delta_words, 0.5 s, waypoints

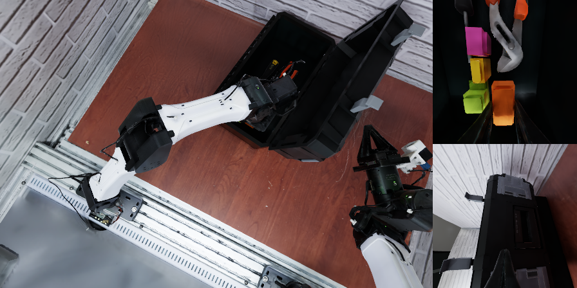R 351 527 152, -13 2 99, 0 100 -2, 0. L 117 708 250, 14 97 20, 82 0 -57, 31. Camera 754, -1 97 22, 100 1 0

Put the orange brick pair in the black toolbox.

R right 0 L right 2 down 24 near 1 tipnear 1 tipleft 1 close 31
